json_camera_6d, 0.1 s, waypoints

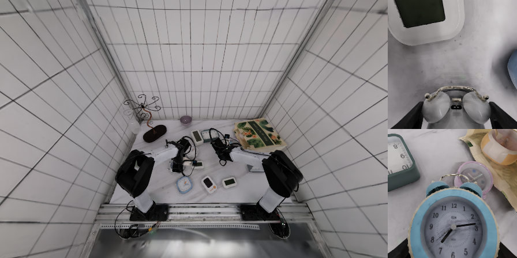R 236 147 828, 36 -3 93, 93 14 -35, 80. L -96 259 785, 0 65 76, -8 76 -65, 76. Camera 800, 0 -65 -76
{"right": {"position": [0.236, 0.147, 0.828], "rotation": [0.118, -0.990, -0.073, 0.925, 0.136, -0.354], "gripper": 0.080}, "left": {"position": [-0.096, 0.259, 0.785], "rotation": [0.997, 0.060, -0.051, -0.079, 0.757, -0.648], "gripper": 0.076}}

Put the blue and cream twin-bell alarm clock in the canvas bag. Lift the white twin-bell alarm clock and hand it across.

{"right": {"position": [0.245, 0.119, 0.828], "rotation": [0.292, -0.934, -0.207, 0.794, 0.357, -0.493], "gripper": 0.039}, "left": {"position": [-0.098, 0.262, 0.785], "rotation": [0.997, 0.059, -0.047, -0.075, 0.754, -0.653], "gripper": 0.034}}
